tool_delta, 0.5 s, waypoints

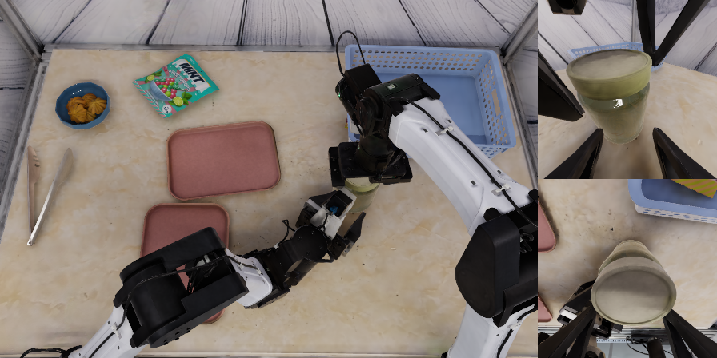R 177 729 336, 2 100 -2, 100 -2 5, 79. L 157 803 313, 65 23 73, 75 0 -67, 61. Camera 856, 1 91 42, 100 -1 0

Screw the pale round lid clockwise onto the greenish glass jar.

R503500499501501502488 L499500499500500501499
